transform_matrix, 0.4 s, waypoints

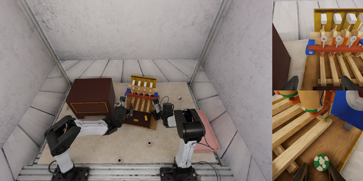R 422 -205 28, 70 41 -58, 50 -86 -1, 38. L 393 3 159, 94 -20 -28, -20 -98 1, 72. Camera -129 -73 881, 67 1 -74, 0 -100 -1
right matrix: 0.505 0.504 0.701 0.422 0.287 -0.863 0.415 -0.205 0.814 -0.008 -0.581 0.028; gripper: 0.038
left matrix: 0.275 -0.205 0.939 0.393 -0.045 -0.979 -0.200 0.003 0.960 0.013 -0.279 0.159; gripper: 0.072

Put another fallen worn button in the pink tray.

right matrix: 0.513 0.465 0.722 0.432 0.264 -0.885 0.383 -0.209 0.817 -0.006 -0.577 0.031; gripper: 0.033
left matrix: 0.279 -0.204 0.938 0.392 -0.046 -0.979 -0.199 0.003 0.959 0.013 -0.282 0.159
